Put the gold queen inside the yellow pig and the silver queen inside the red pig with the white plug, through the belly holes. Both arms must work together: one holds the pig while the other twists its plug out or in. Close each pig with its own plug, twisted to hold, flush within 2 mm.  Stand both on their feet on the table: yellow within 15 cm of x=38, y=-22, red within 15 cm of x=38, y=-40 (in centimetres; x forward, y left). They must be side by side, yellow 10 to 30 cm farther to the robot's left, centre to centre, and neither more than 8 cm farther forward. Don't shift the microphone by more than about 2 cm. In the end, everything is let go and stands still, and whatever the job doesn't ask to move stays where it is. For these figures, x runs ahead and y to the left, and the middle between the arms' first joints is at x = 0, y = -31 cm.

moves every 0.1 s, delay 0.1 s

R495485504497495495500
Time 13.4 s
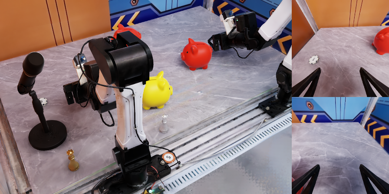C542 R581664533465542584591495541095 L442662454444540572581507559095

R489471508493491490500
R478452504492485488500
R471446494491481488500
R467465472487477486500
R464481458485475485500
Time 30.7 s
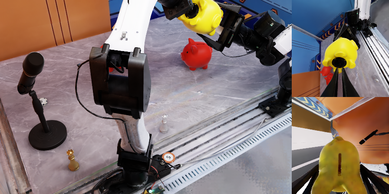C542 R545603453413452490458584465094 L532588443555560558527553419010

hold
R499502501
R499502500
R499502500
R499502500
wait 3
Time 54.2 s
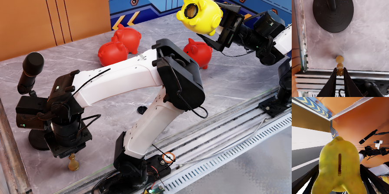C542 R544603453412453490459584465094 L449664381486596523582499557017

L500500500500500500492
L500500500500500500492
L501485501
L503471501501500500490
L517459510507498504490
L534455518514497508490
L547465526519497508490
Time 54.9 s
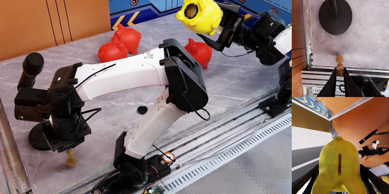C542 R544603453412453490459584465094 L451654382478594525581503558017

L549475531522499506490
L540488528520500500490
L534492530521503500490
L530491533523504502490
L526486537525508506490
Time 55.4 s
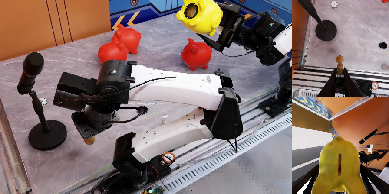C542 R544603453412453490459584465094 L465647391468583545581500558017

L523483538526510506490
L518478537526512505490
L514473537526514506490
L511467536525516507490
L511463536524518507490
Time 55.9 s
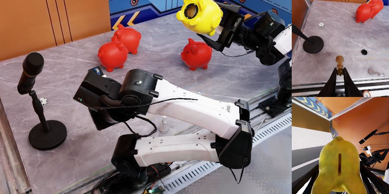C542 R544603453412453490459584465094 L473642403472566570589492544017

L512459535524519507490
L514456533523519507490
L515453531522520506490
L517450530522520506490
L519446528521521505490
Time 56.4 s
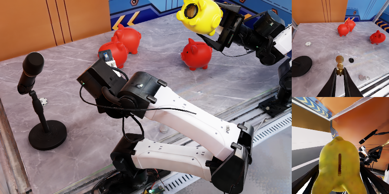C542 R544603453412453490459584465094 L480631414490547588598488518017

L520442526521522505490
L522439524520522505490
L524438523520522505490
L528437521520524505490
L528437518520523504490
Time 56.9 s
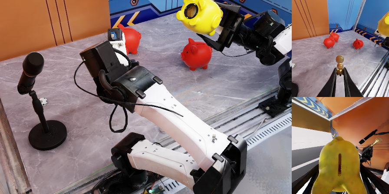C542 R544603453412453490459584465094 L490616423516530594598488487017

L529436516520523504490
L531436514519524504490
L533436512519524504490
L534436510519524503490
L536439507519524503490
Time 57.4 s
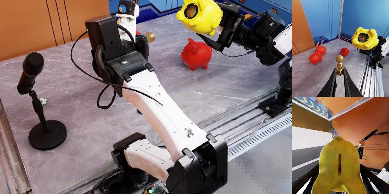C542 R544603453412453490459584465094 L502598429545515588590492456017

L536439505519524502490
L537444505518522502490
L537449506517521502490
L528464505514514502490
L516475505512506502490
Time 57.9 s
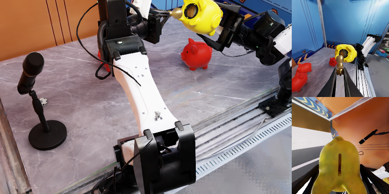C542 R544603453412453490459584465094 L517585433570504572572497430017

L507483504510501502490
L505488504509499502490
L503492506507499501490
L503496507506498501490
L502496507505498501490
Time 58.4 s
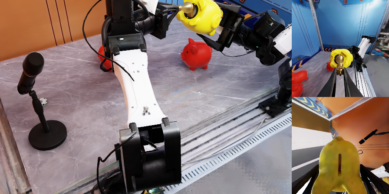C542 R544603453412453490459584465094 L520583433572501569569501428017

L501495506505498501490
L498493505505498501490
L497493504505498501490
L498493503505498501490
L498493503505498501490
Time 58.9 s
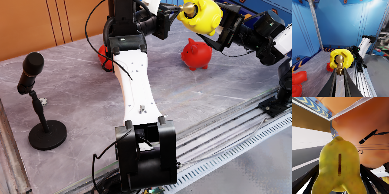C542 R544603453412453490459584465094 L521584434572501569569502428017

L498493502504498501490
L498494502504499501490
L499495501
L499497501
L499498500
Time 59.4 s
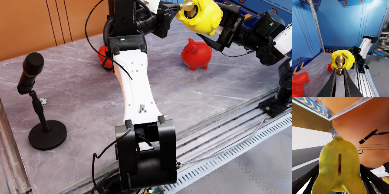C542 R544603453412453490459584465094 L521582435571499570570505429017

hold
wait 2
L501502501499500501490
L502504503497501502490
L503507504496501503490
L503507504495502503490
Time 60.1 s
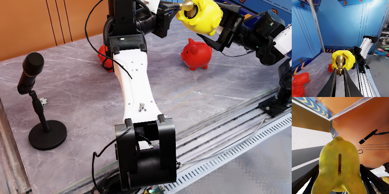C542 R544603453412453490459584465094 L521583436571501570570505429017

L504505501497502503490
L503502499
L503500498
L503499498
L503499498
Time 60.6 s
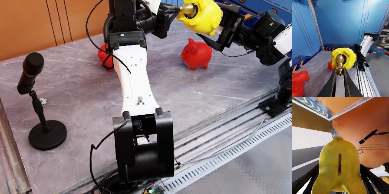C542 R544603453412453490459584465094 L521585437572504569569504428017

L503499498
L502499498
L502499499
L502500499
L502500499
L502500499
